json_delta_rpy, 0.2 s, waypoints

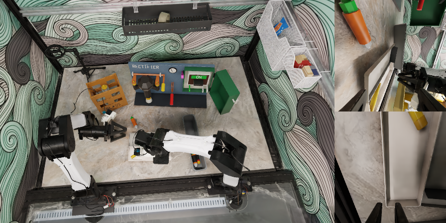R 144 -7 63, 4 1 -100, 100 -9 3, 16. L 272 169 71, -1 -96 -26, -1 -26 96, 71. Camera -103 -26 992, 46 -2 -89, -7 -100 -1

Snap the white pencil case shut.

{"right": {"position": {"x": -6.5, "y": 5.8, "z": -1.8}, "rotation": {"roll": 0.6, "pitch": 1.9, "yaw": 2.3}, "grip": 0.16}, "left": {"position": {"x": -0.1, "y": 0.0, "z": 0.3}, "rotation": {"roll": 0.1, "pitch": -0.5, "yaw": -0.1}}}
